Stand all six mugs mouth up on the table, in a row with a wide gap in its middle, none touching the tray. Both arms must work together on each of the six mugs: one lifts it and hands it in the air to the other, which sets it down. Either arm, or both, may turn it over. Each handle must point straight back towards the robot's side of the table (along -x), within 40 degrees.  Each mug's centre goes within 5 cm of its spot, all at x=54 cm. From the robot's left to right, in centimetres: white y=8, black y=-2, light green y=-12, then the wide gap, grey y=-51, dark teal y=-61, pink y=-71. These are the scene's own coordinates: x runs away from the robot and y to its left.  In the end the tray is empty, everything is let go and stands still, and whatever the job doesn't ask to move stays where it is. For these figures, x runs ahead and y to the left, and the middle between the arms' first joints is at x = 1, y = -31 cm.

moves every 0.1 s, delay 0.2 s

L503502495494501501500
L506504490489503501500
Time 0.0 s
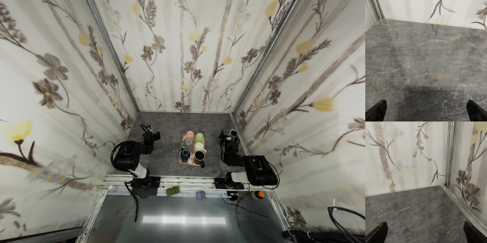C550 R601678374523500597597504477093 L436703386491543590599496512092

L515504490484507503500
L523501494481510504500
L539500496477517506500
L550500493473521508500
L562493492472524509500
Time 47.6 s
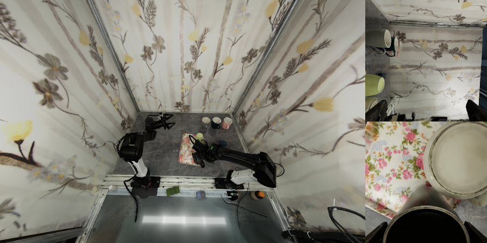C550 R538703329487595530593502536092 L487657388592491538490401502091

R499509499
R499506500499499499460
R499505499499499499460
R500505499499499499460
R500505499499499499460
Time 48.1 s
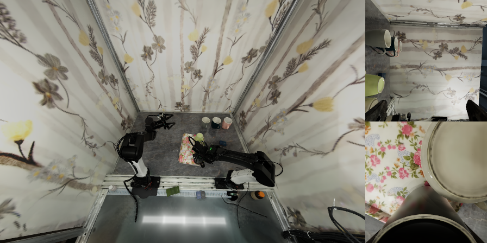C550 R538706329487595529593502536080 L487657388592491538490401502091

R500505499499499499460
R507498492497500496490 L502500501500499500485
R514490486496501493490 L505500502499498500485
R499471484496501503490 L509500502500498500476
R482452484496501514490 L511499503499498500484
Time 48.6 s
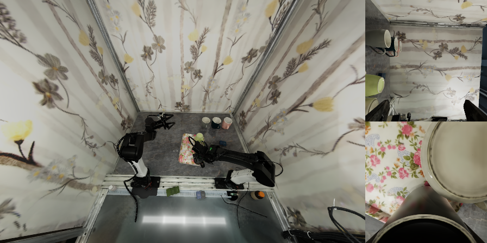C550 R538706328488595529593501536080 L487657388592491538490401501082

R464443490497503528490 L514499501499499500476
R450441493496504539490 L514500501498499500484
R447448499494505543490 L512501501498499500486
R444453506493505545490 L511501501498499501494
R446452517493504547490 L509500501
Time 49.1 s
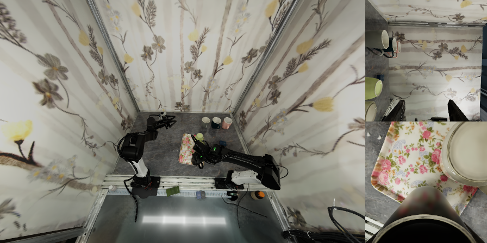C550 R532696324472593525592519533080 L491657388592491539490401500047

R450450526493503548490 L508500500498500501500
R456441542496503550490 L506500500
R459431555499503552490 L504500499
R466426569502502552490 L504500499
R473424575504502551490 L503500499
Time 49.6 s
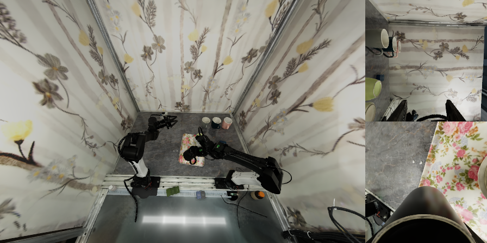C550 R521689333438576521579559517080 L493656389592491538490400500043

R482423576505501549490 L503500499
R488417575507500549490 L503500499
R490418570508498545490 L503499499
R491418566510498541490 L501498499
R488422554511497535490 L500497499
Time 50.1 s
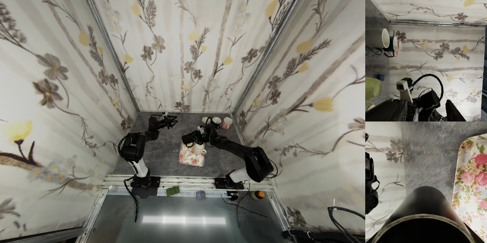C550 R521683363416546530546588495080 L494657389592492538491400502043

R487427543512496529490 L500496499
R487436531512495523490 L500496499
R488443523512494518490 L500496498
R491447513513494514490 L500497499
R495449508514495511490
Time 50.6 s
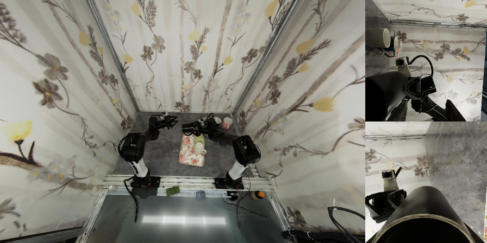C550 R519677382409523534520597486080 L494657389592493539491400503043

R496449505515495509490
R497450505516496509490
R497451505516496508490
R497451505516496508490
R498456504515496507490
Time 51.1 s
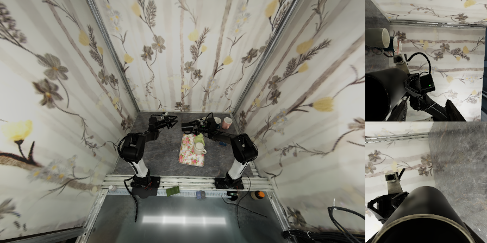C550 R518676384408520533516598485080 L494657389592492539491400502043

R499465502512497506490
R500478499508499503490
R500487498505500502490
R501491499
R500493499
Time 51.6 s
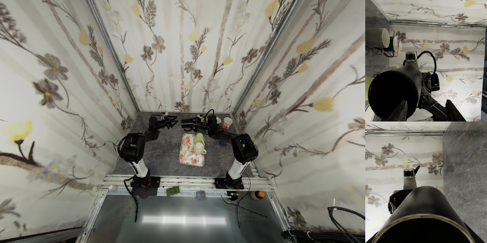C550 R517666386406511531510599496080 L494657389592492539491400502043

R500498499
hold
R501503501
R501504501
R501504501
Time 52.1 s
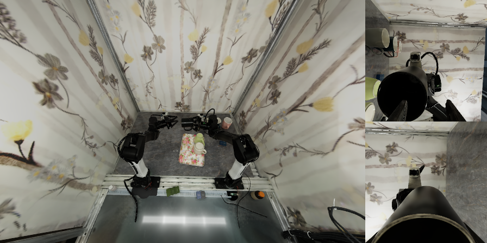C550 R517663385405508531509600500080 L494657389592492539491400502043

R500504501
R501504501
R500504501
R501504501
R500504500
R500504500
R500504499
R501503500
R500503499 L507501505500498500500
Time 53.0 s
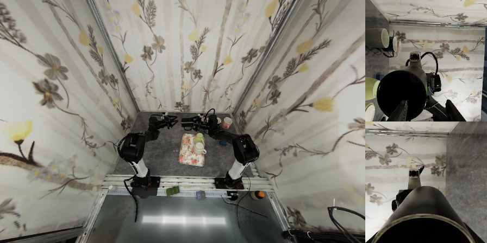C550 R517663386406508532509600500080 L494656389592492539491400502043

R500503499 L514502510500495500500
R500503499 L525501509500496500500
R501503500 L531504508499497501500
R500503499 L528508506497499501500
R500502499 L522511506496499502500
R500502499 L511513507495498502460
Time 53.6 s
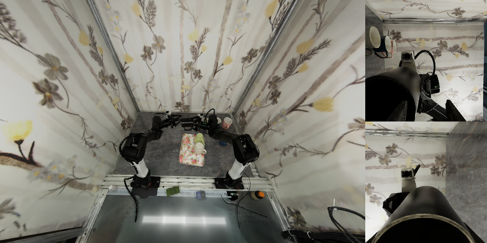C550 R517664386406509532509600500080 L504652388592489537490401496043

L504513507495497502460
R500504500 L502507505498498500478
R500507501 L500502505500498500494
R500507501 L500502505500498500494
R499506501 L500502505500498500494
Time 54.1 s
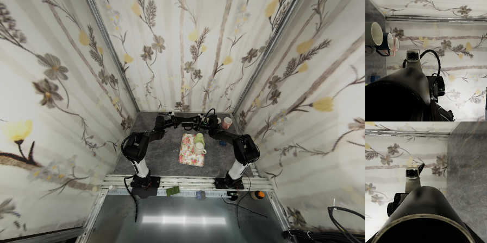C550 R518662385406508532508600500080 L508655388593492537491400500006

R499506501499500498514 L500502505
R500506501499500498513 L500502504
R499506500499500498512 L500501504
R499504500 L499496502
R499502500 L498493500
L498493499
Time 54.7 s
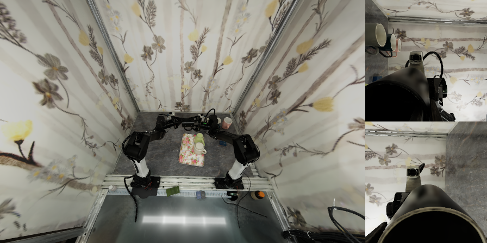C550 R518663386406509533510600500092 L508657389592494538492400502006

R507498495499497501500 L491498495500503500494
R515495490499494501500 L483504492498505502494
R531506494495498496500 L474517498495503508494
R545516500493504492500 L467529505493499513494
R540524498494507484500 L470536508492498519494
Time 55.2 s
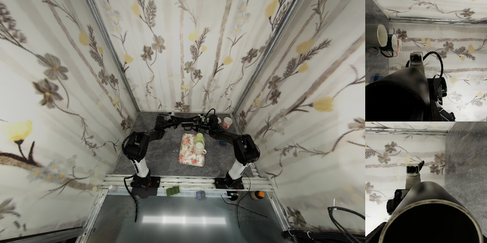C550 R519664385405510530510599499092 L506658390592495538493400502006

R528529493495506478500 L475536507493498522494
R516535486496503471500 L480526505497501525494
R512536485497501467500 L481521503499502526494
R513529484499500463500 L478520502499502529494
R515525483500499461500 L474524501498501531494
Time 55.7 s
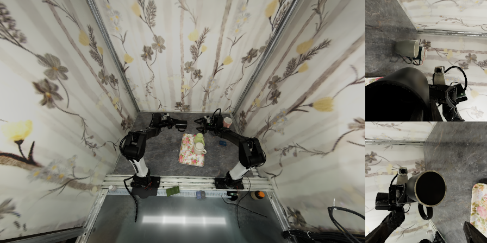C550 R532673385413532537531595491092 L495672397588520543517402510006

R519519483501498461500 L470527501496502534494
R522516484501498460500 L466530502495503537494
R526514484500498460500 L462533503493504538494
R528512483500498460500 L459537502491505539494
R530513483499498461500 L455537500489506539494
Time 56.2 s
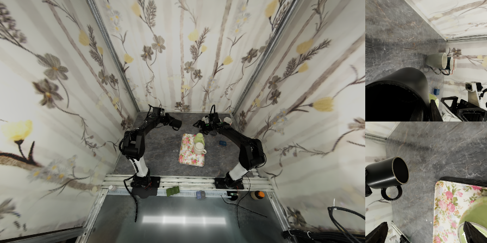C550 R535679382435566536570572494092 L485675405571551548555417507006

R532516483498498461500 L452533499488507538494
R530518485497498462500 L451528500488507538494
R526520487496498464500 L450524500488506538494
R521523489495498468500 L454522500489506536494
R519522491496498471500 L458522499489506534494
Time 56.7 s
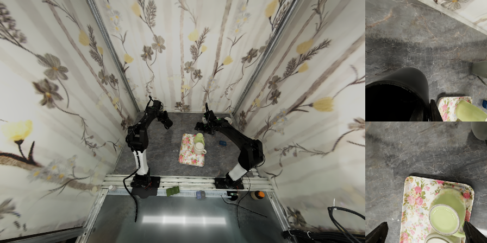C550 R541680377467587536593536501092 L469682414539581544588453507006

R514519494497499477500 L464522500490505531494
R510517497498499481500 L468521502491505529494
R507518497497499486500 L479526504494505521494
R507519495496500490500 L490530505496505514494
R507515495496501493500 L497536498494504508494
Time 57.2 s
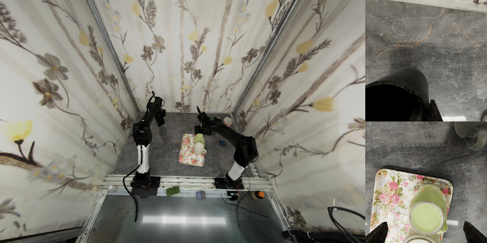C550 R543687375490594533599508505092 L455687422508591542599490503006

R506512495497501495500 L500541495493503504494
R506511494497501495500 L500542489492502503494
R505511494497501496500 L499540486490501502494
R505511494496502496500 L499529487492501502494
R506511494496502496500 L500519490494500501494
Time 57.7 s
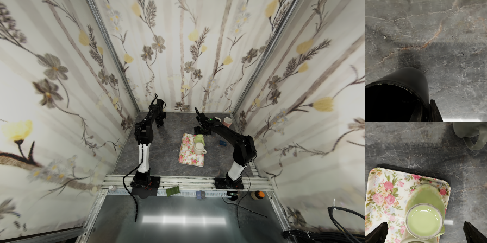C550 R544688375494594533600504507092 L454697424501592539600499500006

R506511494496502496500 L500514490495500501494
R505509495497501497500 L499512489495500501494
R503506496498501498500 L500513488494500501494
R501502498 L500513487494500501494
L500511488494500501494
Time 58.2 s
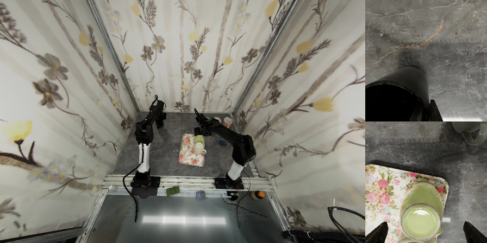C550 R545691374497595531600501507092 L454700424501592539600499500006

L500507490495500501494
L499504493497500501494
L499503495
L499503495
L499502495
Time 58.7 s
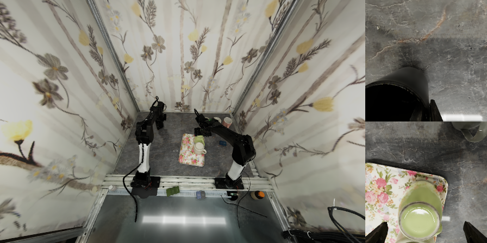C550 R545691373498595530600500506092 L454702422500593536600500500006

L499503495
L499502496
L499502496
L499502496
L499502496
L499502496
L499502496
L499502496
L499502496
L499502496
L499502496
L499502496
L499502497
L499502497
R494503505502500502500 L500502497498500500534
R488506508505501503500 L500502498498500500534
R486517509505500504500 L501500502501500499524
R488527507504500503500 L502496511505501498500
R496535502501500501500 L503495512505501498500
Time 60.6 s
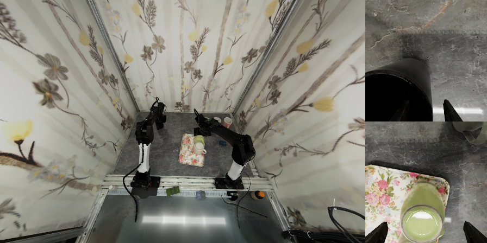C550 R543692374497595532600502506092 L453704418498595530600502500038

R499538500500501500500 L504495512505501498500
R501531498499501500500 L504495511505501498500
R501525497499501500500 L503495510504500498500
R500514499 L502496508503500499500
R500508500 L502497505
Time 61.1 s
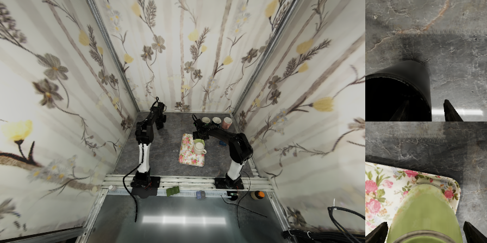C550 R543705373498595530600501506092 L453703419499595532600501499038

R499504501501500501460 L501499504
R499504500501500500460
R500504499500500500460 L500502500
R500504499500500500460 L500503499
R500504499500500500460 L499504499
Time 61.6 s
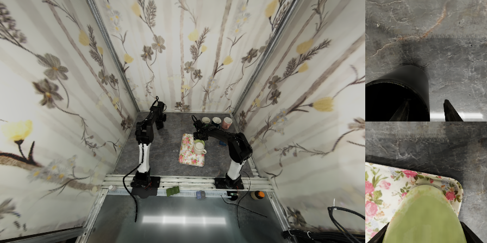C550 R543707373498595530600501505078 L454702421500594534600501499038

R504499496498500499490 L499494489496500500500
R507494492495499497490 L498484480494500501500
R500481498495499502490 L510456485501501493500
R492468505496499507490 L521430492510502485500
R486460520500502518490 L530425493514500475500
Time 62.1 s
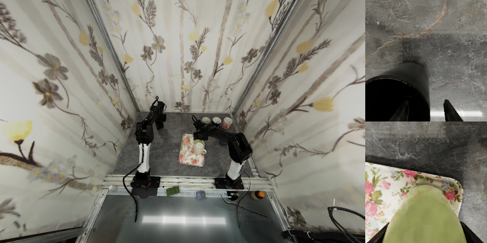C550 R543707373498596529600500505078 L454701420500595532600501499038

R482454536504506527490 L534426491516499468500
R487461541505509532490 L536441487514499463500
R488465541504511535490 L535460486510499461500
R484469533503511537490 L535468488508499460500
R481469527501511538490 L537465489510499460500
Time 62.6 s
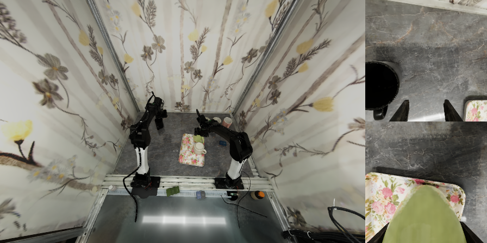C550 R542700379482595526598519498078 L464681416528586544596471497038

R474466518498510538490 L540457487511500459500
R470463510496510538490 L541449485513501458500
R464456505495509539490 L539444483513503458500
R460451502494509539490 L537444480513505458500
R458441501495508540490 L532446478511506460500
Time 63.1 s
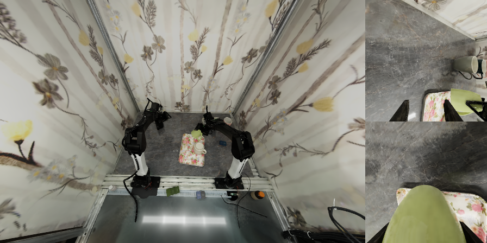C550 R540696385455585527583551477078 L476677409560564548573431500038

R457432503496507541490 L528448475510506461500
R458424504498506542490 L522449475509506463500
R460417505499505543490 L518449474508506465500
R464415504500504542490 L515450475507505468500
R468416503500503540490 L513452474507505471500
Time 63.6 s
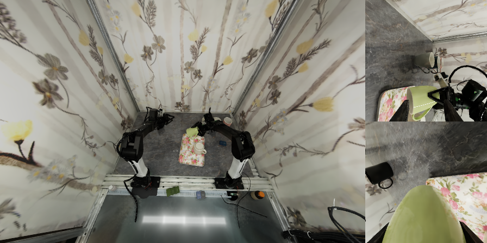C550 R529691385432569524555570454078 L485670401582530549535406499038

R472420502500502537490 L511455474506505474500
R475424500501500534490 L511458473505505477500
R479427499503499529490 L512463474504504480500
R482430497504497526490 L511470476502503483500
R485434496506496521490 L513478479501503488500
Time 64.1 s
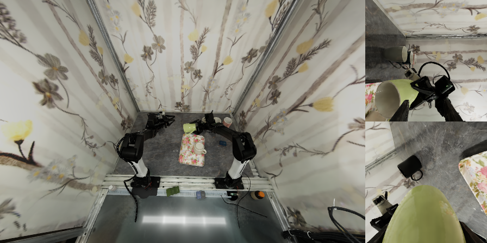C550 R522682387417548527522575437078 L488663396588503548503400501038

R487439495508495517490 L514483482501503492500
R490443494511494514490 L510486487502502495500
R491446494513494512490 L505488490503501497500
R493447494514494511490 L500490492503500498500
R494448494514494510490 L500491493504499498500
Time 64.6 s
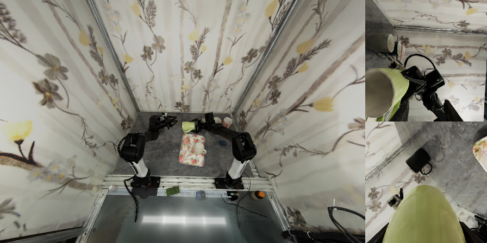C550 R519678387413540528510571430078 L493659391590495543492400504038

R494448494515493510490 L500491493504499499500
R494451495514494509490 L500492493504499499500
R495462497512495507490 L500492494503500499500
R496478500508497504490 L500491495503500499500
R498491503504499502490 L500493497
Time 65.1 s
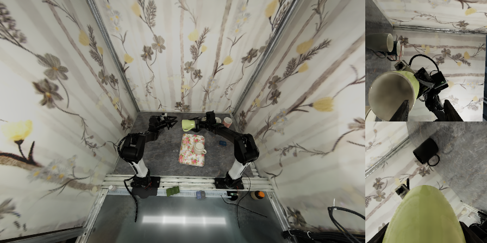C550 R518669385409532527508576436078 L493659390590494544491400504038

R499497504 L500498498
R499498504
R500500504 L500502500
R500502503
R500504503
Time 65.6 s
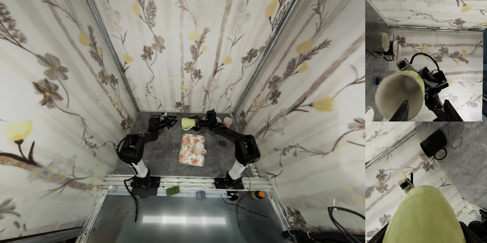C550 R517664385408527526507580440078 L493656389590492543490400501038

R500504502
R501504502
R500504502
R500504502
R500504502
R500504502
R500504502
R500504501
R500504501
R500503500
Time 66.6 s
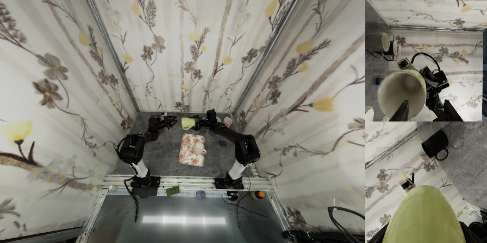C550 R517664386408527527506580441078 L493656389590492543490400501038

hold
hold
hold
hold
L508501506501499500500
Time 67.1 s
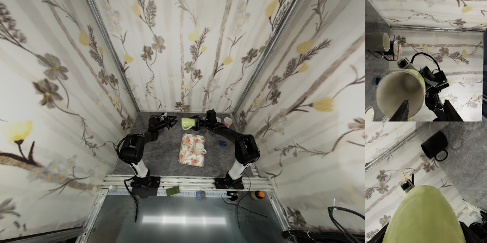C550 R517665386408528527507580440078 L493657389590492544490400502038

L516502511500497499500
L528502512500498499500
L534503513500500500500
L531502510501501500500
L526500507502501501500
L514501506502500501461
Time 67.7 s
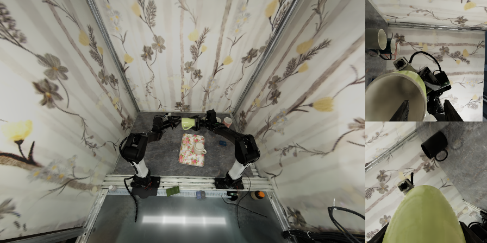C550 R517665386408528527507580440078 L503657389590491542489401503038

L506501507502499501461
L501502508502499501483
L501501507500499499493
L501500508500499499493
L501500508500499499493
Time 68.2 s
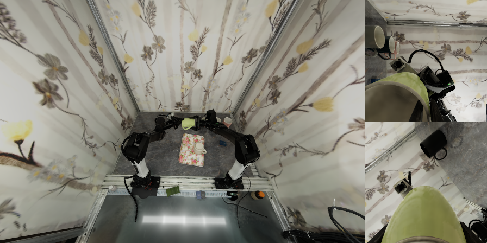C550 R517665385408528526506578438077 L508657389591492541491400500007

R501501501502499499516 L501500507
R500500500502499499516 L500500506
R499500498502498500514 L499500504
R500503497 L499492500503500499493
R500503498496500500500 L500488497505501499493
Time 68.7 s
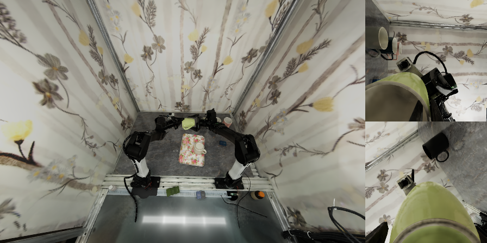C550 R517664386408527528507582443092 L508660391590494542491401504007

R500503498495500500500 L501488496505502499493
R509501492494498500500 L493494494503504501493
R518499487493495501500 L485500492500506502493
R536505489495498496500 L477513499498503508493
R551510494498502492500 L470525509496498514493
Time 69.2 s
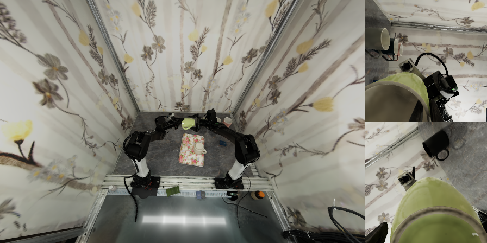C550 R517664385407527525508582443092 L508660391591494542491401506007

R545518488505501484500 L475531512496497520493
R530528478510496478500 L483529512498498524493
R514537468512490473500 L490523510500500527493
R508541465514488469500 L490522510501500529493
R509541464514486467500 L488525509500500532493
